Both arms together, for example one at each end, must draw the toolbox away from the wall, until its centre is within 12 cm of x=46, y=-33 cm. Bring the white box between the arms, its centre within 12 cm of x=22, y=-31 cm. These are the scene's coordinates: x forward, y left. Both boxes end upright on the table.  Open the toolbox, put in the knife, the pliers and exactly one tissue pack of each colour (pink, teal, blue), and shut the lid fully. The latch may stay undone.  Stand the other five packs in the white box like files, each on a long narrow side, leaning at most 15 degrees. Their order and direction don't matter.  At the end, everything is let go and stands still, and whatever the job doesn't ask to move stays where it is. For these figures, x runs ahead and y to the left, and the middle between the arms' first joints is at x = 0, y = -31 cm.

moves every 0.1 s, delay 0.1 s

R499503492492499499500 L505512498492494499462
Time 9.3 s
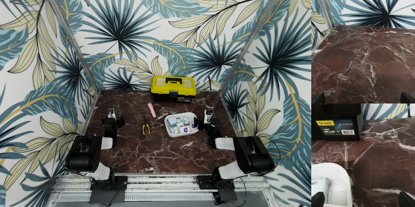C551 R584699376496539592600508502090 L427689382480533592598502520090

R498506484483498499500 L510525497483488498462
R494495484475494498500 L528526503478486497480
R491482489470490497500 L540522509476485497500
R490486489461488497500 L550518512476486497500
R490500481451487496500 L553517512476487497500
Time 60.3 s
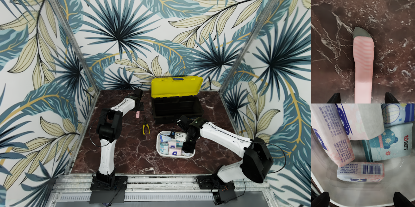C551 R554696324497600501532500595078 L465706411495588546600501509053

hold
hold
hold
hold
hold
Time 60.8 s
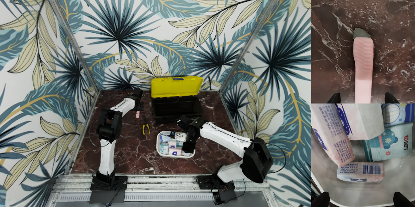C551 R554696324497600501532500595078 L465705411495588547600501509053

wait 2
R496513505502498501500 L502510506502501499500
R492525510504495503500 L503521512504502499500
R495533507503496502500 L502529511503502499500
R498535504 L501537507
R500528500499498499500 L500539501497500500500
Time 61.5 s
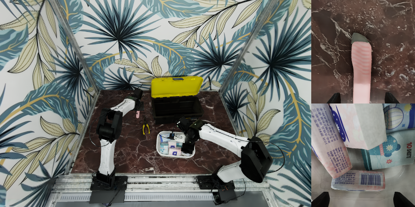C551 R554703324496600503529498596078 L466706413497586551600500507053

R503522496498499498500 L500539495495500501500
R503515497498499498500 L500531496495500500500
R503512497498499498500 L500525497497500500500
R502509499 L499523498
R501508498 L500523498
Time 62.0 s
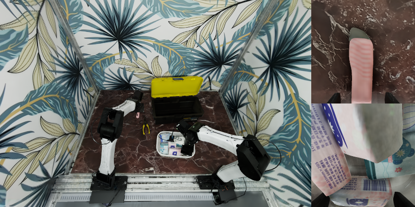C551 R554707324496600502529499596078 L466710412496587549600500507053

R502507498 L500522498497500500500
R502507498 L500521499497500500500
R503506498 L500519498497500500500
R502504499 L500513498
R501502499 L501505499
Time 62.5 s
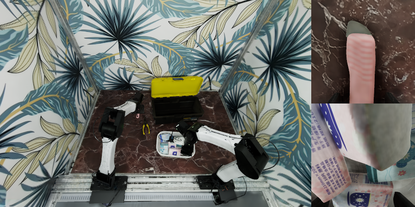C551 R554708323497600501528500596078 L466716412496588547600501507053

hold
hold
hold
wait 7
R500500500500500500475 L500501499499500500462
R500500500500500500475 L500501499499500500462
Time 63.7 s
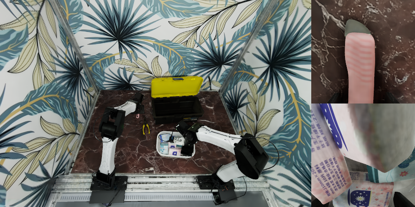C551 R554708323497600501528500596072 L466716412496588548600501507044

R500500500500500500487 L500501499499500500480
L500502498499500500487
L500502498499500500487
L500502498499500500487
L500502498
L499502498
L499502498
L500501498
L500501498
L500502498
L500501498
L500501498
L500502498
L500501498
L500501498
R500500500500500499523 L500501498
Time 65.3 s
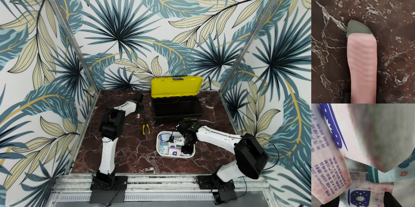C551 R554708323497600501528500596054 L466716412496588548600501507028

R500500500500500499523 L500501499
R500500500500500500512
hold
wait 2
R494500502498502508500
R489500504496504516500
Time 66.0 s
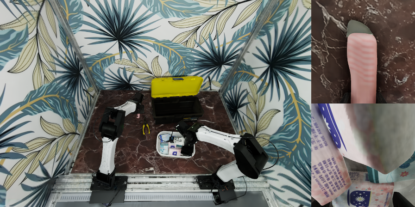C551 R554709323497600501528500596076 L466716412496588548600500507028

R491504505497505515500
R493507506499504512500
R494508501500501507500
R496509499499500504500
R496506499
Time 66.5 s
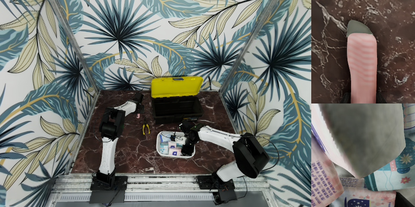C551 R554712324488599498533507594076 L466716412496588548600500507028

R496503500
R496502500
R497501499
R497501499
R497501499
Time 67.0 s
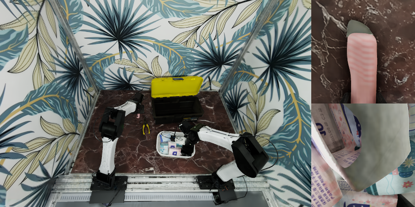C551 R554713324487599497533507594076 L466716412496588548600500507028

R498501499
hold
hold
hold
hold
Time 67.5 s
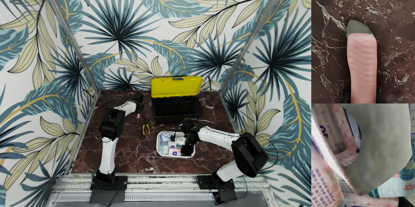C551 R553713324485599497533508594076 L466716412496588548600500507028

R500500500500500500477
R500500500500500500477
R500500500500500500486
R500500500500500500489
R500500500500500500489
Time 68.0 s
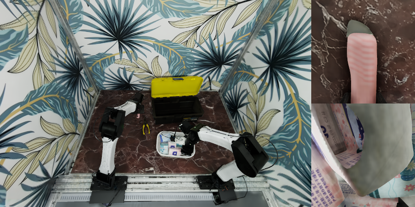C551 R553713324485599497533508594065 L466716412496588548600500507028

R500500500500500500489
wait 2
L499488495498501501490
L498475490495503502490
L507456495499510503490
L516439502506518504490
L536430503513534508490
L554422503518549510490
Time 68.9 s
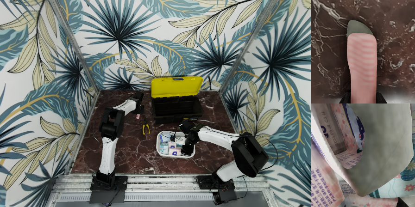C551 R553713324485599497533508594065 L468714408499592539600502497028

L567418500521557510490
L570419497520560509490
L566424495519559509490
L570426493519562508490
L572427489518561507490
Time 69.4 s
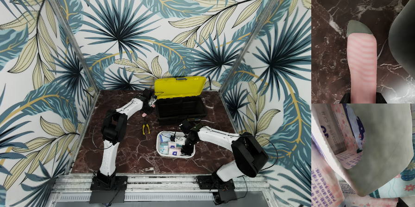C551 R553713324485599497533508594065 L494701402516591539576514437028

L571429488517560505490
L568435494517551502490
L562440501518542500490
L548453512517528496490
L538463519517517494490
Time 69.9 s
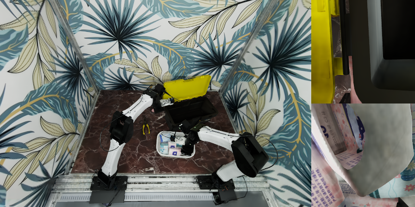C551 R553713324485599497533508594065 L519689395531590530524523406029

L530487521513509494490
L528506521509506496490
L528522521506504497490
L527531519504504498490
L523528514503504499490
